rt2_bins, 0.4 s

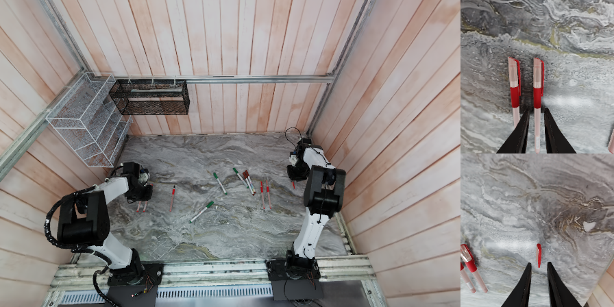R 382 -392 46, 6 -1 -100, 1 -100 1, 24. L 325 340 17, 24 0 -97, -1 -100 0, 23. Camera -122 -56 889, 63 -2 -78, -3 -100 0

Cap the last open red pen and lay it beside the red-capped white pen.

0 128 127 128 128 128 127 191 128 121 151 128 124 128 191
